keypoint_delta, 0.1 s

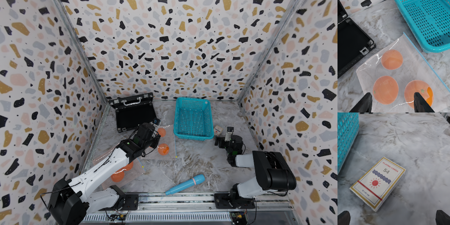R 391 824 472, 8 49 87, 100 -2 -8, 95. L -62 685 404, 28 65 71, 89 10 -44, 46. Camera 882, 2 77 64, 100 -2 0

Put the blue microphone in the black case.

R500500500 L507507477504509486499508495
